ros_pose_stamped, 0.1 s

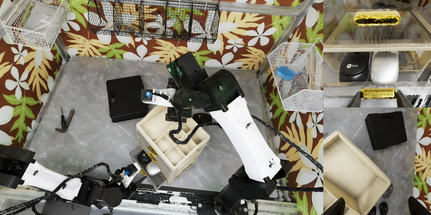R 254 -57 350, 38 36 -85, 91 2 41, 80. L 89 35 70, 64 -65 -41, -71 -70 0, 48. Camera -91 -46 887, 52 2 -86, 9 -100 3
right_pose: {position: {x: 0.2537, y: -0.0569, z: 0.3503}, orientation: {x: 0.645, y: 0.715, z: 0.270, w: 0.019}}
right_gripper: {position: 0.0797}
left_pose: {position: {x: 0.0886, y: 0.0352, z: 0.0695}, orientation: {x: 0.775, y: -0.325, z: 0.500, w: 0.208}}
left_gripper: {position: 0.0479}

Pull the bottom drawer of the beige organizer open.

right_pose: {position: {x: 0.2537, y: -0.0569, z: 0.3505}, orientation: {x: 0.645, y: 0.715, z: 0.270, w: 0.019}}
right_gripper: {position: 0.0798}
left_pose: {position: {x: 0.0667, y: 0.0611, z: 0.0635}, orientation: {x: 0.792, y: -0.330, z: 0.476, w: 0.193}}
left_gripper: {position: 0.0423}
